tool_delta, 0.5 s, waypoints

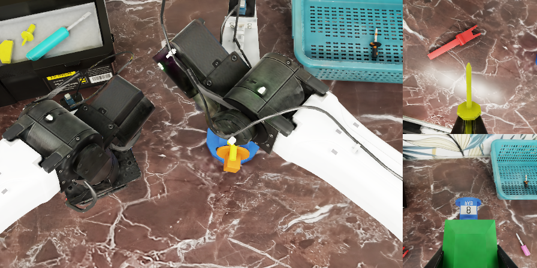R 44 595 358, 10 72 69, 99 -4 -10, 50. L -150 702 239, -3 98 19, 92 -5 39, 9. Camera 857, -1 91 41, 100 1 0

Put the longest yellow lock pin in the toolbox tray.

R500500500500500500458 L699521506488526547491
